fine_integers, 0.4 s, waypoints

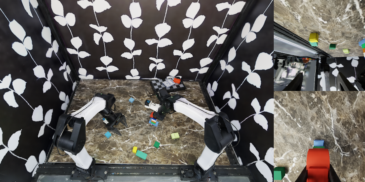R 315 -82 110, 15 29 -94, 88 -48 -1, 31. L 200 127 148, -38 -59 -71, 87 -49 -5, 60. Camera -125 52 898, 64 -1 -77, 0 -100 1
31534,-8201,11011,-25263,-14953,-4215,3072,20044,12686,14756,22542,13490,-9630,6040

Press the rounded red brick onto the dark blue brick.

31457,-8450,10959,-25335,-15006,-4163,6124,20021,12695,14746,22528,13522,-9653,6046
